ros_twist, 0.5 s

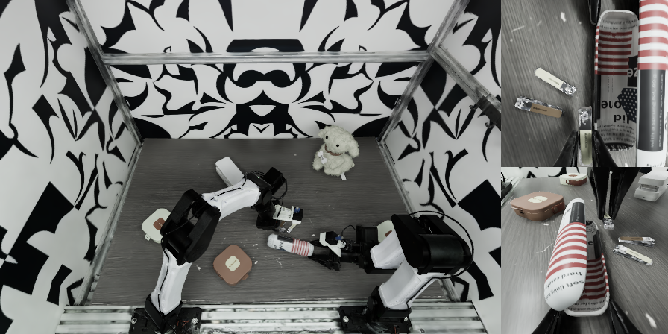R 207 -156 16, 25 90 -35, 96 -27 -1, 43. L 278 -34 48, -14 -39 -91, -97 24 5, 11. Camera -122 67 885, 63 -1 -78, -1 -100 1

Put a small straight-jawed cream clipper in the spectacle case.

right_twist: {linear: {x: 0.000, y: 0.000, z: 0.000}, angular: {x: 0.00, y: 0.00, z: 0.00}}
right_gripper: {position: 0.000}
left_twist: {linear: {x: -0.018, y: -0.012, z: -0.027}, angular: {x: 0.00, y: 0.00, z: -0.02}}
left_gripper: {position: 0.000}
